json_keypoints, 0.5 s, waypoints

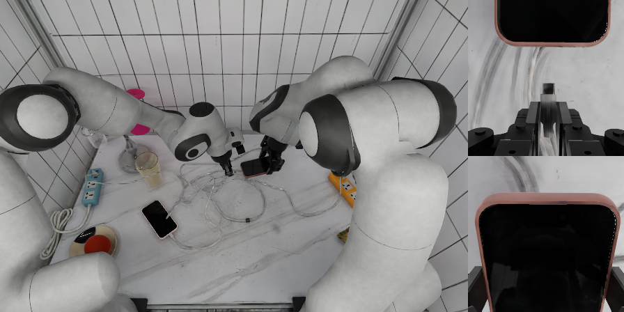R 510 -170 77, -9 29 -95, -96 -27 0, 72. L 475 -30 84, 5 -22 -98, -97 -26 1, 10. Camera -111 -49 892, 63 0 -78, -1 -100 -1
{"right": {"points": [520.7, -204.7, 191.3, 554.8, -157.5, 76.7, 466.2, -182.2, 77.2]}, "left": {"points": [468.4, -3.8, 201.3, 460.1, -33.6, 84.3, 489.3, -25.7, 84.2]}}

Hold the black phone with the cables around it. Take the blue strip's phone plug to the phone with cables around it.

{"right": {"points": [521.7, -204.9, 190.1, 536.1, -163.0, 75.6, 486.1, -176.9, 75.9]}, "left": {"points": [467.7, -2.3, 203.7, 465.0, -30.3, 86.6, 484.3, -25.2, 86.6]}}
